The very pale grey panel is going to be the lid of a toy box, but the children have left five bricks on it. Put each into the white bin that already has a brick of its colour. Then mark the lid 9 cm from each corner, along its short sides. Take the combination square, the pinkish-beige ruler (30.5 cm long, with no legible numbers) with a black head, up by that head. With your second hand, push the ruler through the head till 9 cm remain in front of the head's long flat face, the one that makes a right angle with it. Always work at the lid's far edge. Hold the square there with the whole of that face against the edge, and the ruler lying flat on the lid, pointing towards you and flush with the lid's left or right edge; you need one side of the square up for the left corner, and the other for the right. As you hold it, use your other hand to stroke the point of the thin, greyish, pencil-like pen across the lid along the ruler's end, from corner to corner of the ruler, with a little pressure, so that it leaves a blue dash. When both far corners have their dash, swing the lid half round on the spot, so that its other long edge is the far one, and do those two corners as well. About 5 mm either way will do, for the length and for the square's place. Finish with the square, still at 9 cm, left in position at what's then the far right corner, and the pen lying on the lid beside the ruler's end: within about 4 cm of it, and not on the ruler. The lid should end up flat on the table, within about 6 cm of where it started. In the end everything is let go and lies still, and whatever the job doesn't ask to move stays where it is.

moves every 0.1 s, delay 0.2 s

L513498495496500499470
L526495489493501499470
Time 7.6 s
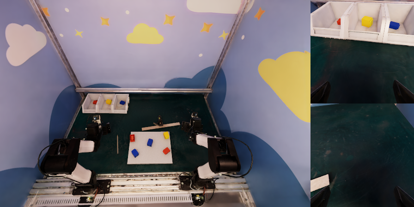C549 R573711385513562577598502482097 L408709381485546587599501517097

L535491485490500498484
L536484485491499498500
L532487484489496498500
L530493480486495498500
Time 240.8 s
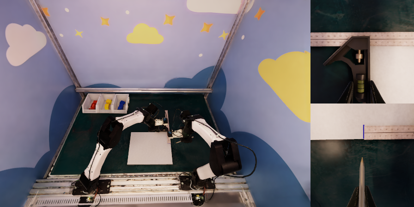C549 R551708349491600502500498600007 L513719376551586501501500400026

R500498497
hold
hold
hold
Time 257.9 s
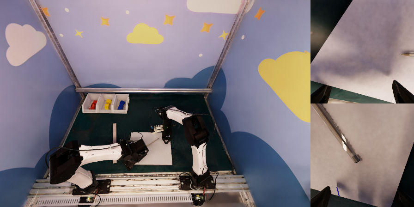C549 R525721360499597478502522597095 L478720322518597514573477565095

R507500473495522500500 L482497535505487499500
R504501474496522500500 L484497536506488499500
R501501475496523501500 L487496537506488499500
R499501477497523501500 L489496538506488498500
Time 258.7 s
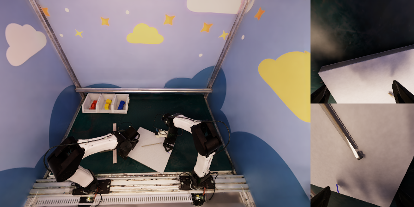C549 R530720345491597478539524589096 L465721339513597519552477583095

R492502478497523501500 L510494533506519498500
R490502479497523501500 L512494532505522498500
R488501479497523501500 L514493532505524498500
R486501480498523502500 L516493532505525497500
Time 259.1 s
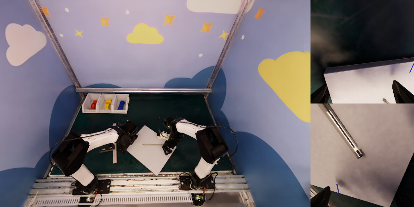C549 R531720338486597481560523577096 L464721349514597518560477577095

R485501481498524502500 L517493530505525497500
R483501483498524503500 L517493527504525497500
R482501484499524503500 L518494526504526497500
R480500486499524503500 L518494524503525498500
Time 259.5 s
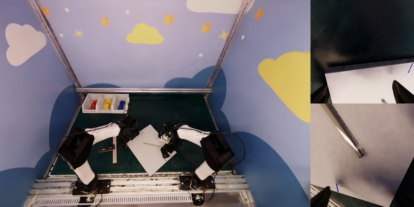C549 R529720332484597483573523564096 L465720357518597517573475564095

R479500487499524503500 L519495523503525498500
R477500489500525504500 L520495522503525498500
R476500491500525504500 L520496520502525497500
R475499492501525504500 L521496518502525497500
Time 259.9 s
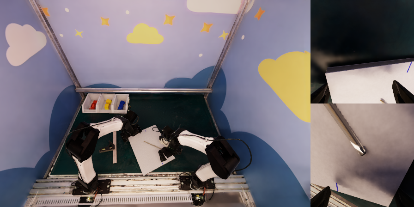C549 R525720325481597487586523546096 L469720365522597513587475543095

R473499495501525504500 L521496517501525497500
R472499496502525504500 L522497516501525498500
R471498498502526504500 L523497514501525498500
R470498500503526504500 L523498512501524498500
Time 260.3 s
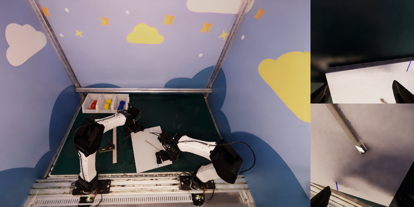C549 R520720319478597490593523527096 L474720371524597508594474523095

R469497502503527504500 L524498509500524498500
R468497503503527504500 L525498508500524498500
R474498507503521504500 L520499503499518498500
R480498510503514504500 L513499499499512498500
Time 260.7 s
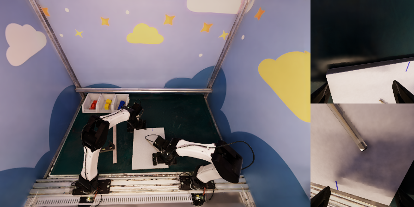C549 R515720315478597495597523509096 L478719376525597504597474505095

R491493513504509503500 L502495493498507500500
R500488512505505501500 L493491491496504502500
R501478512505504501500 L492481492496502502500
R501469511505503500500 L495470493497502501500
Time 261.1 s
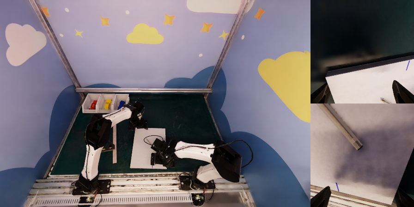C549 R513720314477597497597523497096 L479719376525597501597475495095

R500465511505502500500 L496462496
R502466510504502499500 L496458497
R504478508503502498500 L497465496
R503489508503502497500 L498473495
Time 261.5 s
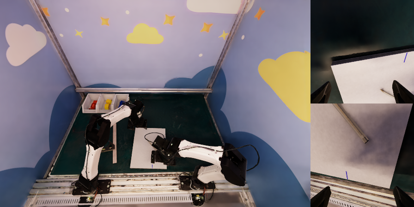C549 R513710315474597499597526497096 L478714376524597497597476494095

R502497508503502497500 L499480495
R499498509503502498500 L500483496
R497497510504501499500 L501484498
R496497511504501500500 L502484499503500498500
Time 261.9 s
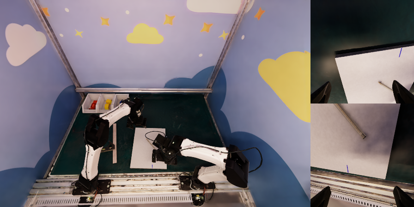C549 R515708314477597498597523496096 L477711375523597496597477494095

R496498510504501500500 L502485500503500498500
R497500507 L502489501
R497500505 L502495500
R497499503
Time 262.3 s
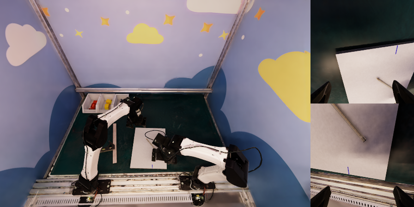C549 R515707316477597501597523496096 L477707375524597498597476494095

R497499502 L501503499
R498499501 L501503499
L501503500
L501502500
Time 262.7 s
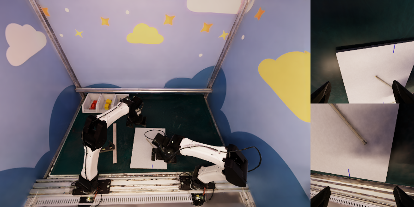C549 R514707317477597502597523496096 L477706375524597498597476494095

L501502499
L501502500
L500502500
L500502500
L500502500
R509500510500492500500 L491502490499497500500
R518500520500484500500 L482502480499494500500
R525501527500477500500 L475501470499492500500
R527501525499470499500 L473494470502490499500
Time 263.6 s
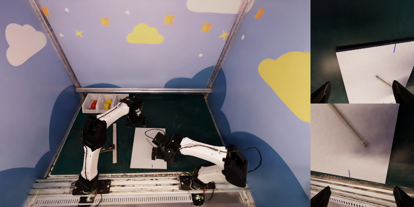C549 R516707322476597503597524497096 L476708372524597497597476495095

R527501522498465499500 L473492475504488498500
R527501520498463500500 L473494476504488499500
R525501519498462500500 L473498475503488499500
R523501517498462500500 L474500474502487500500
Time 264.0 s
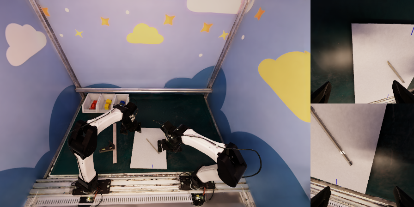C549 R525707334478598499596522518096 L467706360524597498597476504095

R517501517498462501500 L477501471502486500500
R514500517497463501500 L480501469502486501500
R509500516497464501500 L486501467502485501500
R506500516496464501500 L492502465501485502500
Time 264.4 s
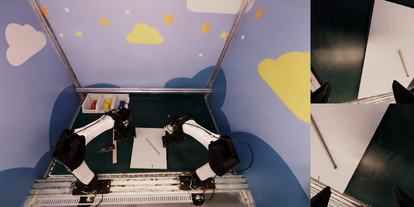C549 R532707343480598494588521543096 L461705350525597501596475513095

R501501514496465501500 L501503464501485502500
R499501514496466500500 L506504464500485502500
R494501513496467500500 L512504467500484502500
R492501513495468499500 L515504470501483502500
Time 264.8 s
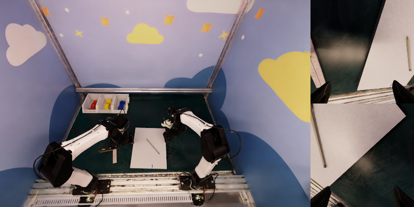C549 R532707354482598489571520568096 L460704338525597504594475524095

R488502513495469498500 L519505474501483502500
R485502512495469498500 L521506476501483502500
R482502510495468497500 L523505478501483502500
R480502508494468497500 L523505479501483502500
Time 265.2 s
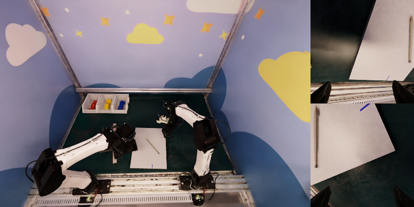C549 R528707365486598486549519585096 L467704326524597506591475532095

R480503508494469497500 L524506480501483502500
R481504507493469496500 L525505482502483502500
R490504497492477496500 L518504492502485502500
R497508489492484496500 L517505495503486501500
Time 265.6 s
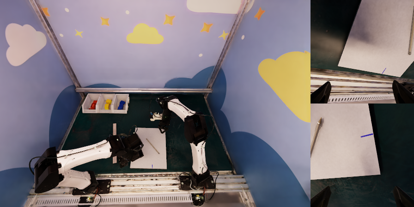C549 R519707376491599485519516597096 L477705314522597507588477542095

R503511482491490496500 L516508496503487501500
R503512484492492496500 L516510494503489501500
R502512485492494497500 L513508497503492501500
R501511486493495497500 L508509503503493500500
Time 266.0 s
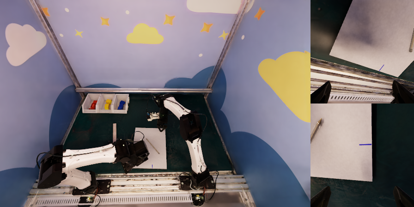C549 R517708378494598483508517598096 L482707309521597509584478549095

R499509487494495498500 L505511506503494500500
R499509488494496498500 L503514506503496501500
R499510488494496498500 L500516505503497502500
R499510488494496498500 L498518504502497503500
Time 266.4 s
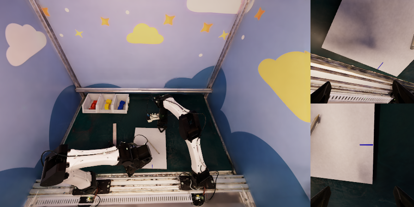C549 R517710378495598482506518598096 L485707309522597510582476552095

R498509489495496498500 L496519503502498503500
R498509489495496498500 L497519503502498503500
R498509489495496498500 L496518502502498503500
R499507488495496498500 L496515503502498504500
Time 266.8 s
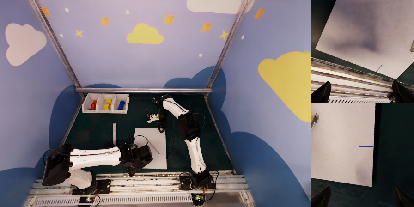C549 R517712378496598482505518598096 L486710309523597511581475554095

R500506488495497498500 L495512503502499504500
R500505488495497498500 L495510503502499504500
R500504487494497498500 L495509503503499503500
R500504487494497498500 L495509503503499503500
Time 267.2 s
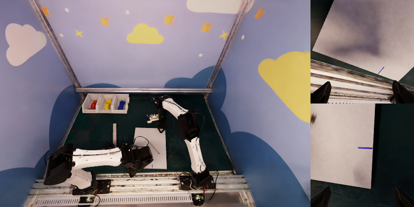C549 R517713378496598482504518598096 L486712309522597510580476554095

R501504487494498498500 L494509503502499503500
R501502490496499499500 L494508503502499503500
R501500493 L495506502
R501500495 L498503502
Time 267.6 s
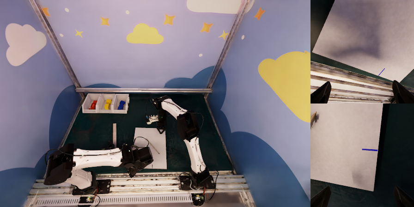C549 R516714376498598479502521598096 L486713309521597512581476554095

R501500496
R500500497
hold
hold
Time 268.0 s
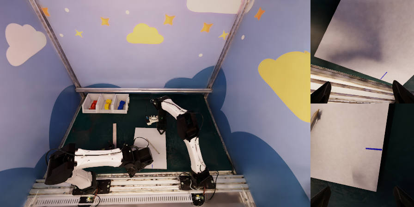C549 R517714375499597478502522597096 L485714310520597513581476554095

R499498501
R499498501
R499498501
R499498501
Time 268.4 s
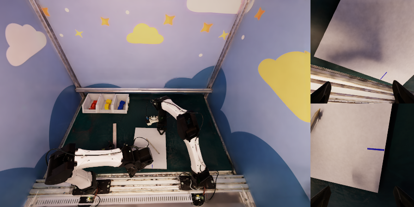C549 R517714375499597477502523597096 L485714310520597513581476554095

R500498502
R500498502
R500498502
R499504500 L499506501
R499509499 L499511502
R499509498 L500511502
R498507499 L502509504
R496504499 L504506507
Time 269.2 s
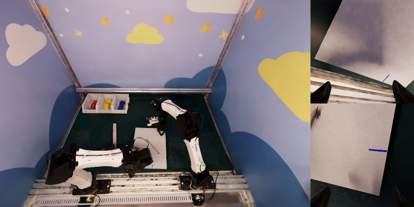C549 R517717373499597475502525597096 L484717309518598513581478554095

R496503498 L503506508
R496500500503500501500 L503505506
R497498500503501501500 L503503506
R497497498503501502500 L503502507
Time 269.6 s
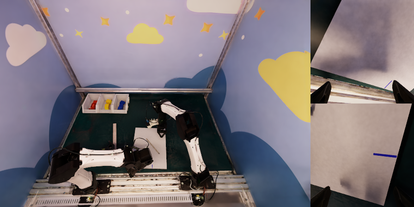C549 R517720372500597475501525597096 L485719311518597513580477555095

R498498495 L502502509
R497496497 L502501507
R496496501503501501500 L502500504
R497496503 L503499501
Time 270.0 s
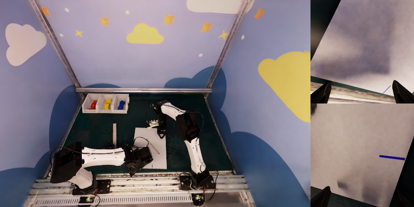C549 R517721370499597475501525597096 L485720313518597514580477555095

R498496502 L503499500
R498496502 L503499500
R499495502 L502499500
R499495502 L502499500
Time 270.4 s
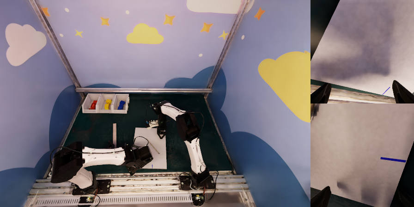C549 R517721370499597476500524597096 L485720313519597514581477554095

R499497502 L502499501
R500498501
hold
hold
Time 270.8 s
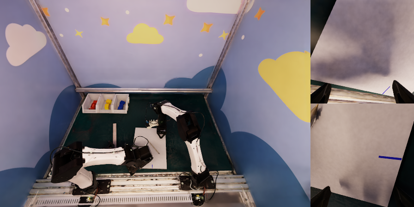C549 R516719371498597477502523597096 L485720313519597513581477554095

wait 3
R502502496499500499500 L500500504
R503504492498500498500 L499501507501499501500
R505504489497500498500 L498501508
R506502489496500497500 L497501506502500502500
R510502485496507497500 L489500514503496501500
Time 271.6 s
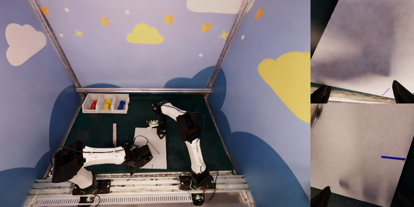C549 R517720370499597477502523597096 L485720314519597512581477554095

R515502480495513497500 L481499521504492501500
R518502475495518498500 L474499528504489501500
R517501473493521499500 L472498531506487500500
R513502473493522500500 L473497533507487500500
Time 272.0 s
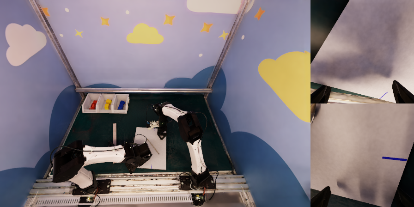C549 R519720368498598479508521597096 L482721317518598511578479559095

R509502474494523501500 L476496533507487499500
R508503473494524502500 L477495535507486499500
R507503472494524502500 L479495537507486498500
R504503473494524503500 L481494538507486498500
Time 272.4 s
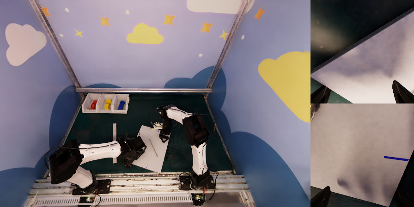C549 R524720362496598479528521594096 L474721325516598514569479570095

R502503475495524503500 L484493538507487497500
R500503476495524503500 L490493536507497498500
R500503476495524503500 L495493534507507498500
R499503476496524503500 L501493533507516498500
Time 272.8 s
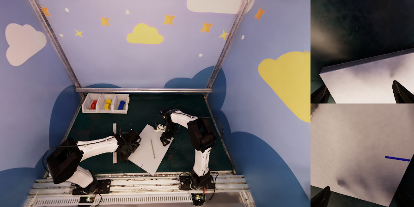C549 R528720355492598480548521585096 L467721334513598517557479579095

R498503476496525503500 L505493532506521497500
R496503476496525503500 L508493531506524497500
R493503476496524503500 L509494530506526497500
R491503477496523504500 L511494529505526497500
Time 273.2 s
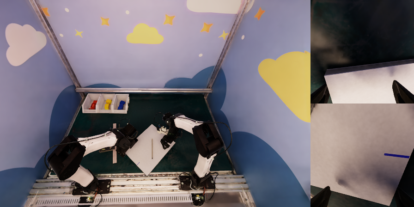C549 R530720347486598484568521570096 L463721343515597516567478571095

R489503477497523504500 L512493529505526496500
R487503478497524504500 L514493529505526496500
R486503479497524504500 L514493527505527496500
R484502481497524505500 L515493524504527496500
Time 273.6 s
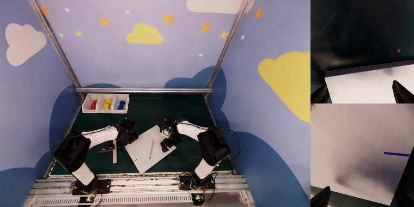C549 R530720340484598487580521556096 L463721350518597514579477557095

R483502483498524505500 L516494523503527496500
R481501484498524505500 L517494521503526497500
R480502484498524505500 L518495520502526497500
R479501486498525505500 L519495518502526497500
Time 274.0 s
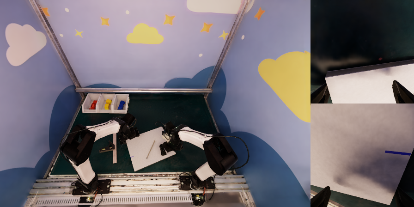C549 R528720332481598491591521535096 L466720359522597510591476534095

R477501488499525505500 L519495517501526496500
R476500491500525505500 L520495515501526496500
R475499493501525505500 L520496513500526496500
R480499500502520505500 L516496507500519497500
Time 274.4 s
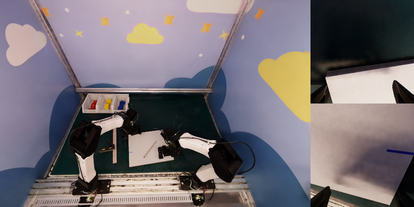C549 R524720325479598494596521516096 L469720366523597506596476512095

R485500505502514505500 L512497501500512497500
R495494512503509503500 L500493492497506498500
R502488513504505501500 L492489488495503500500
R503479512504503501500 L491479489495502500500
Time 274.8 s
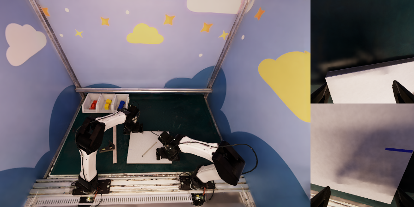C549 R521720323478598497598522502096 L472720369524597503597476499095

R503471510503502501500 L492468492497501500500
R502468508 L495459495
R504469506 L497454494
R504481504 L498463494
